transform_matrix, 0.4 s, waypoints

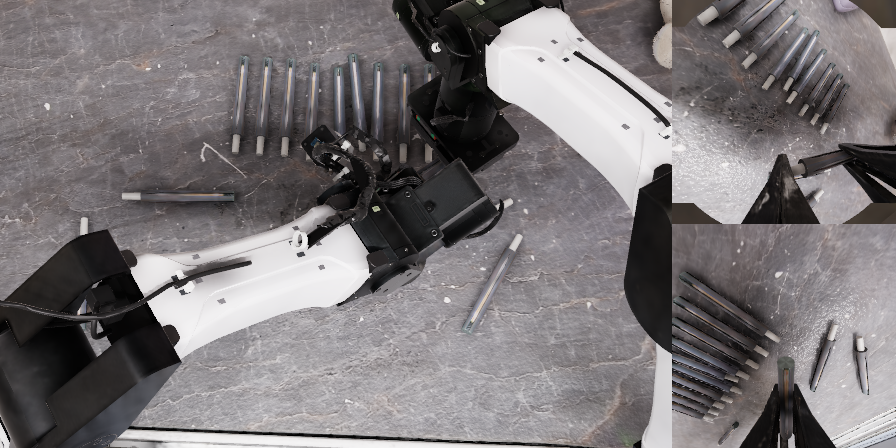R 353 -120 78, 1 -2 -100, -83 -56 1, 13. L 303 -52 64, 56 -7 -82, 52 -75 42, 0. Camera 6 13 838, 33 -1 -94, -2 -100 0
right matrix: 0.565 -0.825 0.005 0.353 -0.825 -0.565 -0.018 -0.120 0.018 0.006 -1.000 0.078; gripper: 0.013
left matrix: 0.642 0.518 0.565 0.303 0.662 -0.746 -0.069 -0.052 0.386 0.418 -0.822 0.064; gripper: 0.000

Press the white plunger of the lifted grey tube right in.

right matrix: 0.573 -0.819 -0.007 0.351 -0.819 -0.573 -0.001 -0.118 -0.003 0.006 -1.000 0.077; gripper: 0.000
left matrix: 0.637 0.514 0.574 0.294 0.672 -0.736 -0.087 -0.040 0.378 0.441 -0.814 0.066
